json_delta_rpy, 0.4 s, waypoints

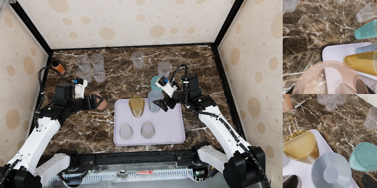R 275 -133 196, 44 67 -59, 83 -56 -1, 93. L 272 182 171, 50 -52 -69, -17 -84 51, 72. Camera -101 -38 942, 46 -1 -89, -4 -100 -1

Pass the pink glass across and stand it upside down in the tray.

{"right": {"position": {"x": -1.0, "y": 18.8, "z": 71.1}, "rotation": {"roll": 15.8, "pitch": -10.6, "yaw": 9.7}, "grip": 1.00}, "left": {"position": {"x": 23.1, "y": -53.7, "z": 63.9}, "rotation": {"roll": -33.3, "pitch": 4.5, "yaw": -2.9}, "grip": 0.34}}
